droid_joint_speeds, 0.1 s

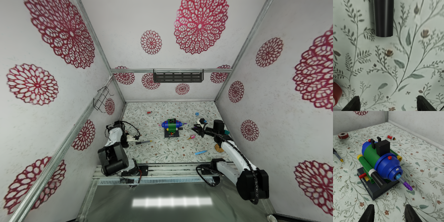R joints 2 56 32 -10 -49 -25, 268 -168 191, 53 77 -36, 82 -57 0, 35. L joints 24 80 50 -59 -4 103, 196 402 66, 0 6 -100, -98 -18 -1, 66. Camera -137 65 878, 65 -1 -76, -2 -100 0

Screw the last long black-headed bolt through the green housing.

[0.00, 0.00, 0.00, 0.00, 0.00, 0.01, 0.62, -0.08, 0.01, 0.00, -0.01, 0.06, -0.11, 0.31]
